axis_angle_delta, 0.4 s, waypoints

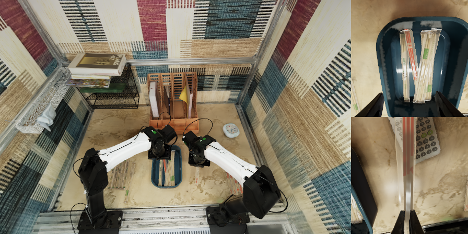R 223 -182 113, 13 -6 -99, -19 -98 4, 9. L 263 15 119, 10 -3 -99, -4 -100 3, 69. Camera -112 -59 915, 63 -1 -77, -3 -100 -1

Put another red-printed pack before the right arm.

right position: -0.4 -5.5 0.1; rotation: 0.31 -0.34 0.89 5.0; gripper: 0.0
left position: 0.1 -2.8 -0.5; rotation: 0.76 0.20 0.62 2.4; gripper: 7.0
